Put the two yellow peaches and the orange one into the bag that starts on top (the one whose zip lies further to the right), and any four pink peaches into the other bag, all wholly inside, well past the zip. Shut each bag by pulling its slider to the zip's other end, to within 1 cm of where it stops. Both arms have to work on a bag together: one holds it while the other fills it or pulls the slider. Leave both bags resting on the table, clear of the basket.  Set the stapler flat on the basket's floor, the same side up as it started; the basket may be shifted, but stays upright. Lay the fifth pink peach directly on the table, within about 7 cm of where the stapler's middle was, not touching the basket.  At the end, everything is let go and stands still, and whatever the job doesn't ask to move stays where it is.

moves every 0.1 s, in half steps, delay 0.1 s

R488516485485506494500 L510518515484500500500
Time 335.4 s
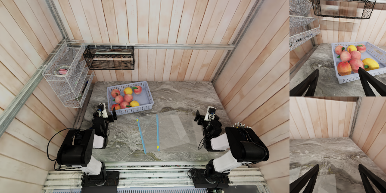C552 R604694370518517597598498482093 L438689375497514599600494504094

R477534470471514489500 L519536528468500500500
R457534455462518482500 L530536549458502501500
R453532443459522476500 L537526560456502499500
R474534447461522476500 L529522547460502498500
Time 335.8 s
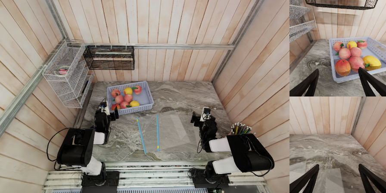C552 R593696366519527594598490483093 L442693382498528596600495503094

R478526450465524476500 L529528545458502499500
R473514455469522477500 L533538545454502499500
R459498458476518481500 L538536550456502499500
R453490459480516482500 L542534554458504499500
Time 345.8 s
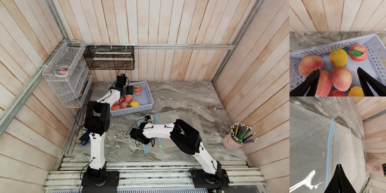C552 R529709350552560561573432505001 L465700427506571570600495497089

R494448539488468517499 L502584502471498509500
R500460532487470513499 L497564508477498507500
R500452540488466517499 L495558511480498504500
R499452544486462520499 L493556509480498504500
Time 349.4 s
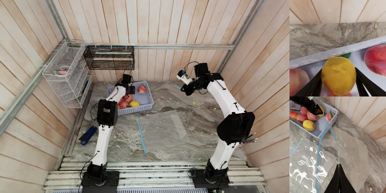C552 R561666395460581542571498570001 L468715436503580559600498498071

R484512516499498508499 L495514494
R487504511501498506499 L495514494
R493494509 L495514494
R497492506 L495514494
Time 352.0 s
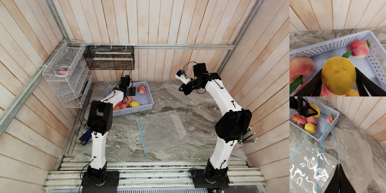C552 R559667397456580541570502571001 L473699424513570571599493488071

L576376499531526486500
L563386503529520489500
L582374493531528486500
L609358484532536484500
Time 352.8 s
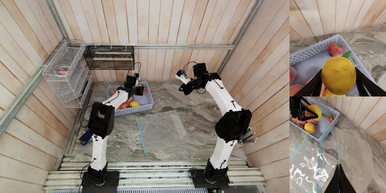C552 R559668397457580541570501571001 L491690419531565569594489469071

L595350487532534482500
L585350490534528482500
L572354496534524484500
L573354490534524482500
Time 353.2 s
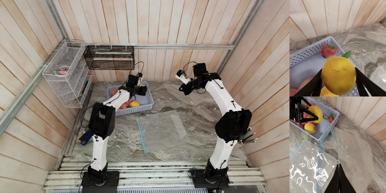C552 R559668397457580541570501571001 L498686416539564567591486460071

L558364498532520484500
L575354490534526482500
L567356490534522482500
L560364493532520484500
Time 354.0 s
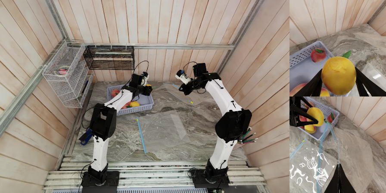C552 R559668397457580541570501571001 L507682413548561563586484451071

L563354485536520482500
L561356487536520482500
L555362488534518482500
L568356480536524480500
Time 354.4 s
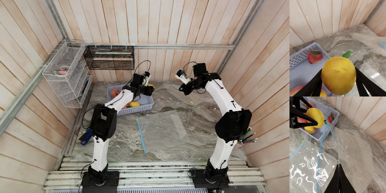C552 R559668397457580541570501571001 L511680411551560562583484447071

L557360486534520480500
L551362488534518482500
L544362493534514482500
L559352483538520480500
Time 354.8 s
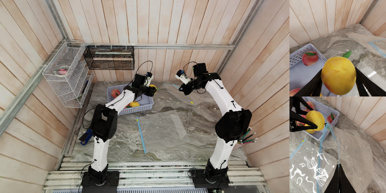C552 R559668397457580541570501571001 L514679409554559560581483444071

L557352486538520480500
L553354488536518480500
L544360493536514480500
L538362498536512480500
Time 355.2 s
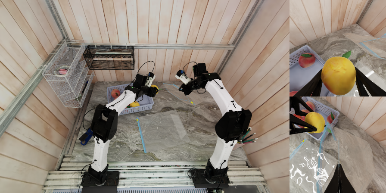C552 R559668397457580541570501571001 L517678407556558559579483441071

L553358484536518478500
L553358484536518480500
L549360486536518480500
L541362491534514480500
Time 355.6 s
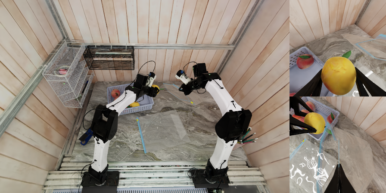C552 R559668397457580541570501571001 L519677406559557558577483439071

L547360487536516478500
L545360487536516480500
L545360489536514480500
L550358482536518478500
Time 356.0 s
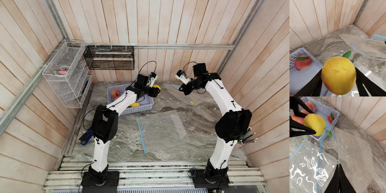C552 R559668397457580541570501571001 L521676405560556557576483437071

L545362487534516478500
L541362489534514478500
L545360485536516478500
L543360487536514480500
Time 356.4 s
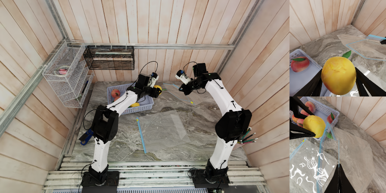C552 R559668397457580541570501571001 L523676404561556556574482436071

L541360487536514480500
L545362485534516480500
L547360485534516478500
L543362485534516478500
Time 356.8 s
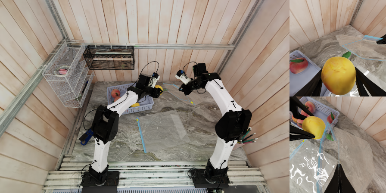C552 R559668397457580541570501571001 L525674403563555555573483434071

L544362483534516478500
L541364485534514478500
L543362485534514478500
L539362488534514478500
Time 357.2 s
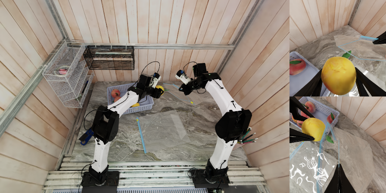C552 R559668397457580541570501571001 L526674402564555554572482433071

L541362485534514478500
L537362488534512478500
L537362490534512480500
L539360488536512478500
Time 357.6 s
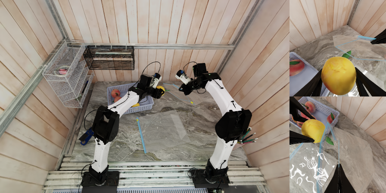C552 R559668397457580541570501571001 L527674401565554553571482432071

L537360488536512478500
L539362488534512478500
L535364488534512480500
L533368488532512480500
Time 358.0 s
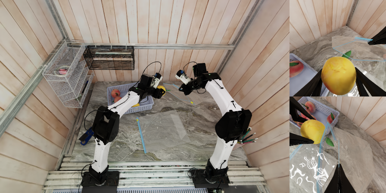C552 R559668397457580541570501571001 L529673400566554553570482431071

L531368490532510480500
L531368490532510480500
L531368490532510480500
L529368491532510480500
L525376493530510481500
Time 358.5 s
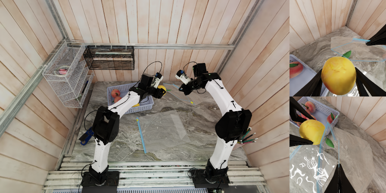C552 R559668397457580541570501571001 L530668400567551554569483429071

L518406498524508483500
L510452503515504490500
L504500504
L500528504
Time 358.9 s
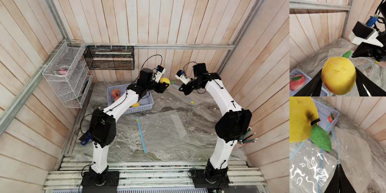C552 R559668397457580541570501571001 L533652399573537557565488425071

L500532502494500505500
L500532502492500505500
L500532502492500503500
L500530502492500503500
L500530502492498503500
L500528502494498503500
L498522502494498503500
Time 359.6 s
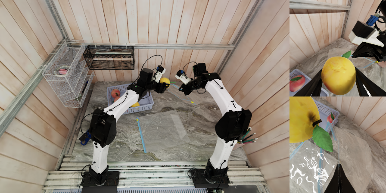C552 R559668397457580541570501571001 L533655399573538556565487425071

L498512502
hold
hold
L498496500
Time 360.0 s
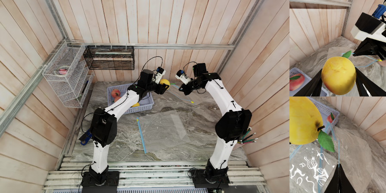C552 R559668397457580541570501571001 L533657399573539556565487425071

L498496500
L498496500
L498496500
L500494500
L527502491500498502500
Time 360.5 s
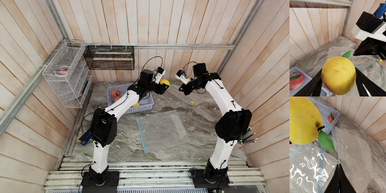C552 R559668397457580541570501571001 L533657399572540556565486426071

L554508482498494504500
L562508481498494504500
L572514480502498500500
L567518484
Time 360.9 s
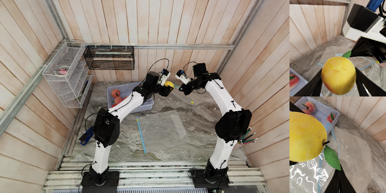C552 R559668397457580541570501571001 L543659394572542555565487425071

L542510497506498497500
L527526507508498495500
L519540508507498493500
L519560506504498498500
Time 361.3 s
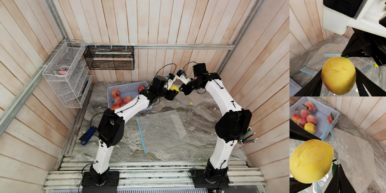C552 R559668397457580541570501571001 L548664393572542555565487425071

L517572504498500502500
L519564504498500504500
L514548502
L517534508500500502500
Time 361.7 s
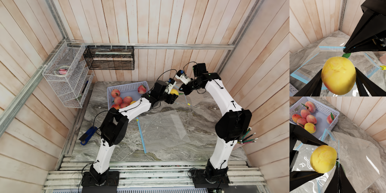C552 R559668397457580541570501571001 L550675393570546555566487426071

L519526510500500502500
L522522514
L522512514500502502500
L517506512
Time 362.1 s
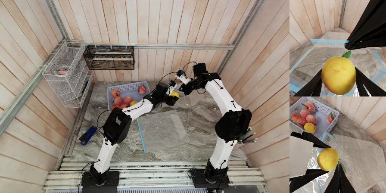C552 R559668397457580541570501571001 L552680393570548554566487426071

L513506513
L511512511498500502500
L513518511
L509518509
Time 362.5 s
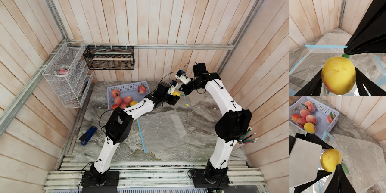C552 R559668397457580541570501571001 L554680395570547553565487426071

L503516506
L500512504
L501510506
L501510506
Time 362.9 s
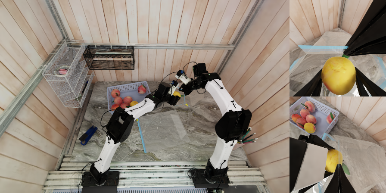C552 R559668397457580541570501571001 L555681395570548553565487425071

L501510506
L499508506
L498508504
L498506502
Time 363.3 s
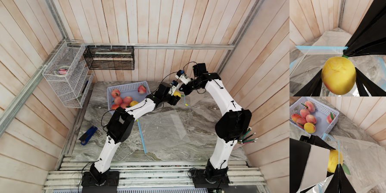C552 R559668397457580541570501571001 L555681395570548553565487425071

hold
hold
hold
hold
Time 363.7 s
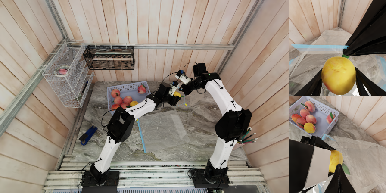C552 R559668397457580541570501571001 L556682395570548553565487425071

L498500502500500502515
L498500502500500502515
L498500502500500502510
R501502494 L492504505
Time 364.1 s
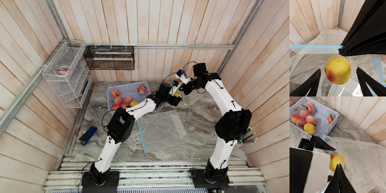C552 R559667397457580542570501571001 L556681394570548552565487425085

R501502494 L492504505
R499502494 L494502505
R499500494 L470484483
R499502494 L445464462498502502500
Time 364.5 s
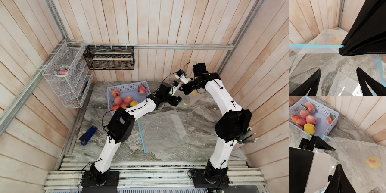C552 R559667397457580542570501571001 L556682394570549552565487425085

R502500496 L421450459498504502500
R502500498 L406426470500504500500
R504500502 L414418486504504498500
R504498504 L414432489502508502500
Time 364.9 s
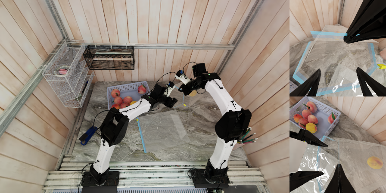C552 R558668396456581539570503572001 L544677391569551551565486426085

R505496506 L416456487499512508500
R503496508 L420472483495514511500
R503496508 L426478486492522515500
R503494508 L432476489490528517500
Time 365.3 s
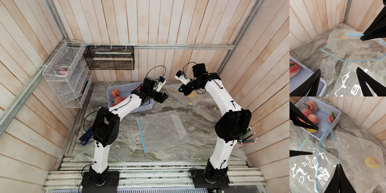C552 R558668395456581539570503572001 L528676395565558550567488427085

R503496508 L439472499492532519500
R503496508 L443478510492532519500
R503496508 L445508510487532524500
R503496506 L442526506481530524500
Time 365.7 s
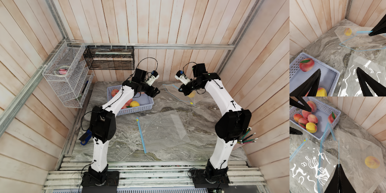C552 R558668396456581540570503572001 L516670403562564544562494422085

R502498504 L440522505483530524500
L438512503488530521500
L443502498492530519500
L439508481494530519500
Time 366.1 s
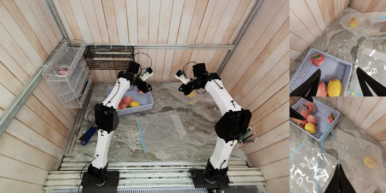C552 R559668397457580541570502571001 L503672412557573538557499418085

L436518465494530519500
L440526452492528519500
L441522454494526517500
L441514454498526516500
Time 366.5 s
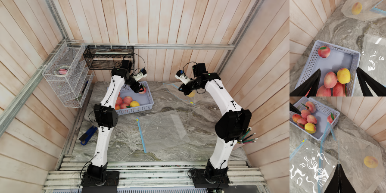C552 R559668397457580541570501571001 L491679411551581531549502413085

L436498453500526518500
L459472460505522511500
L458464462507522511495
L453470457506522513495
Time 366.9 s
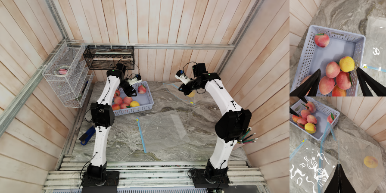C552 R559668397457580541570501571001 L480685408545586524543503410084

L438480453502522518500
L451478461503518512500
L450482463504518514500
L449486459502520516500
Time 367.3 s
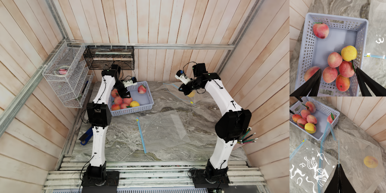C552 R559668397457580541570501571001 L469688405538590520537505407081

L439490457500522518500
L456480463501518512500
L450482463502518514500
L449484461500518514500
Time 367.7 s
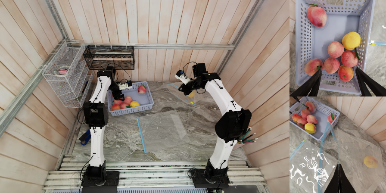C552 R559668397457580541570501571001 L458692402531594517530507405081

L447486458500520516500
L456482463501516512500
L464480464499514510495
L476474468501512506495
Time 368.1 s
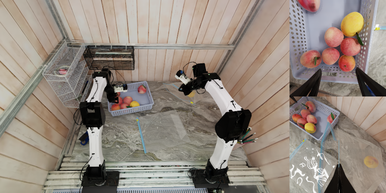C552 R559668397457580541570502571001 L448696399524596513525507403079

L483474472500510504500
L486476469500508502500
L491474471500506500500
L495470472
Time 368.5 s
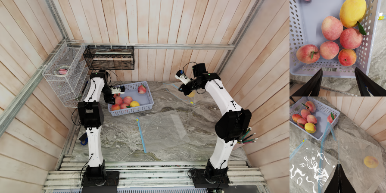C552 R559668397457580541570502571001 L443698397520597510523506403077

L498468478502506500500
L500468480
L500468480
L504470479502504498500
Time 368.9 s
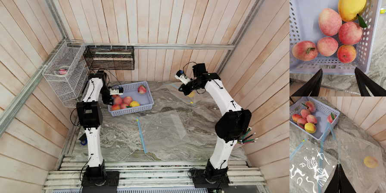C552 R559668397457580541570502571001 L441698396519598510522506403077

L508468479
L512466483
L516464482504504498500
L516464482504504496500
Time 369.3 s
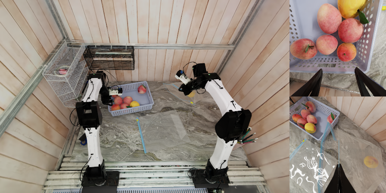C552 R559668397457580541570501571001 L439699396518598509522505403077

L516464484504504496500
L517464488506504495500
L515476490
L513494490
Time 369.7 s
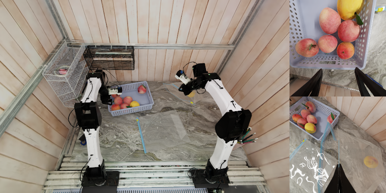C552 R559668397457580541570501571001 L440694394518598512521508403077

L509506495
L508510495
L506506497
L504506500
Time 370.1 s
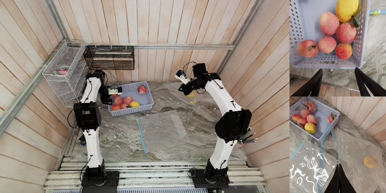C552 R559668397457580541570501571001 L441693394520597512521507403077

L502506500
L500506500
L500506500
L500506500
L498504502
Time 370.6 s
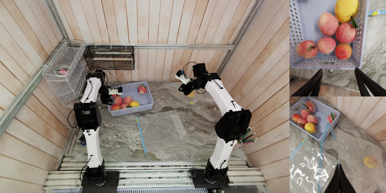C552 R559668397457580541570501571001 L441694393520597511521507402077

hold
hold
hold
hold
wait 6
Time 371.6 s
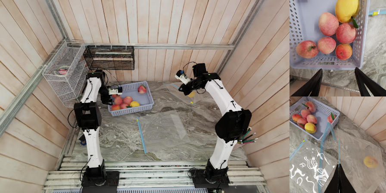C552 R559668397457580541570501571001 L441694394520597511521507402077

hold
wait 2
L502530500495498511500
L504560500490494521500
L504562500490494521500
